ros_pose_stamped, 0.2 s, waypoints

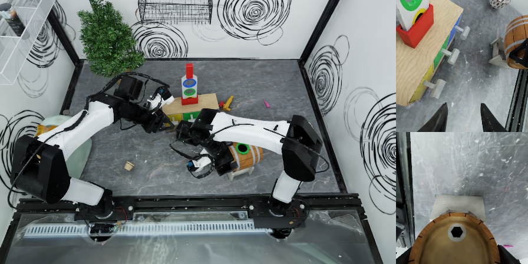R 143 -116 119, 10 -36 -93, 94 34 -3, 93. L 262 81 166, 12 -67 -73, -80 -50 33, 39. Camera -199 -8 881, 51 -2 -86, -2 -100 1
right_pose: {position: {x: 0.1429, y: -0.1157, z: 0.1188}, orientation: {x: 0.561, y: 0.806, z: -0.121, w: 0.144}}
right_gripper: {position: 0.0929}
left_pose: {position: {x: 0.2616, y: 0.0806, z: 0.1659}, orientation: {x: 0.838, y: -0.402, z: 0.214, w: 0.300}}
left_gripper: {position: 0.0388}

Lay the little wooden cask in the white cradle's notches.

right_pose: {position: {x: 0.1430, y: -0.1184, z: 0.1023}, orientation: {x: 0.565, y: 0.801, z: -0.122, w: 0.155}}
right_gripper: {position: 0.0527}
left_pose: {position: {x: 0.2615, y: 0.0806, z: 0.1660}, orientation: {x: 0.838, y: -0.402, z: 0.215, w: 0.301}}
left_gripper: {position: 0.0398}
